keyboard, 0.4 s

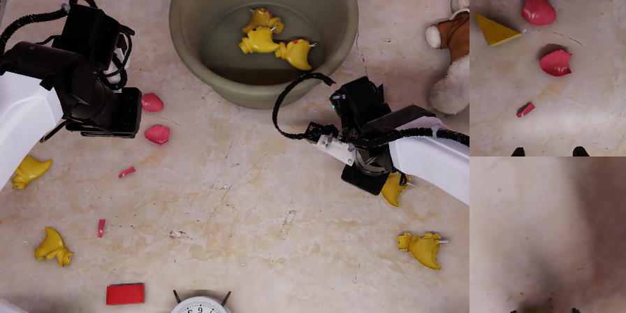R 202 824 324, 15 96 22, 47 -26 84, 36. L -203 700 354, 9 97 22, 99 -7 -9, 34. Camera 850, -4 92 39, 100 4 0

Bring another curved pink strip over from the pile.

L> a14 f66 s10 k9 q24
